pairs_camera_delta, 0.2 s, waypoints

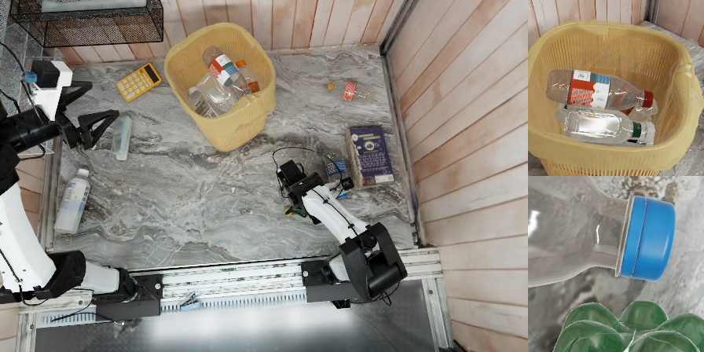R 175 68 1049, 41 6 91, 36 90 -23, 91. L -308 -140 647, 68 -50 53, 69 69 -24, 80. Camera 1075, 0 -26 -97

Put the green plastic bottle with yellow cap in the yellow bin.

R: position x=+3 y=+0 z=+9 rotation rx=-0.4 ry=+0.4 rz=-0.2 grip=+1 | L: position x=+0 y=+0 z=+0 rotation rx=+0.2 ry=+0.0 rz=+0.1 grip=-1
